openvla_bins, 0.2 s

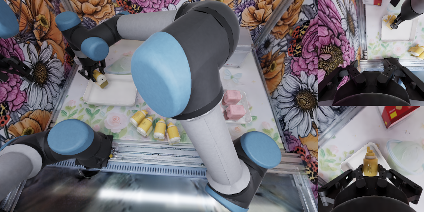R -311 -153 751, -1 47 88, 63 -68 37, 45. L -476 -89 497, -1 47 88, 100 6 -3, 85. Camera 689, 0 -47 -88

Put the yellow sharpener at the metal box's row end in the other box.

128 129 131 128 128 128 13 128 128 128 128 128 128 255
